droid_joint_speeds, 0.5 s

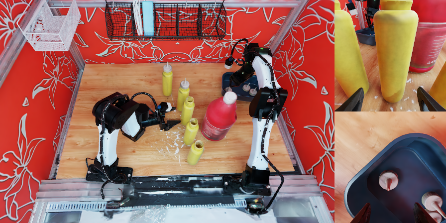R joints -1 145 144 -78 -8 -43, 520 -288 89, 17 14 -98, 68 -73 1, 55. L joints -27 116 25 81 41 6, 291 27 82, 35 -93 -12, -93 -35 0, 76. Camera -165 44 871, 51 3 -86, 8 -100 1

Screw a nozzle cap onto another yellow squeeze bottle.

[0.00, -0.02, -0.03, 0.01, 0.00, 0.00, 0.42, 0.00, 0.00, 0.00, 0.00, -0.01, 0.00, 0.19]
